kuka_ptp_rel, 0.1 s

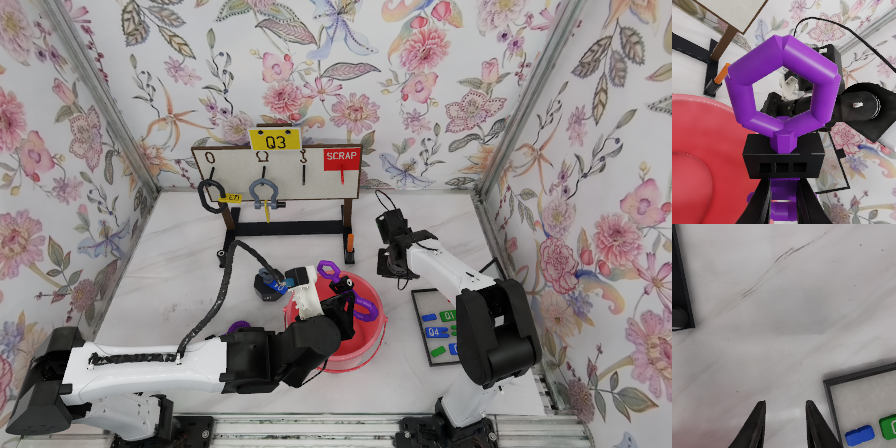R joints 18 97 67 -40 12 23, 368 -219 100, 39 -9 -91, -14 -99 4, 29. L joints -80 83 63 -8 -45 -69, 190 -78 274, 81 -49 -32, -14 -69 71, 20. Camera -130 -55 880, 64 0 -77, 0 -100 1

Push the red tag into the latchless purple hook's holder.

R: PTP_REL {A1 -0.29, A2 0.47, A3 -0.31, A4 -0.34, A5 1.66, A6 3.59}
R: GRIP(28.3)
L: GRIP(0.0)
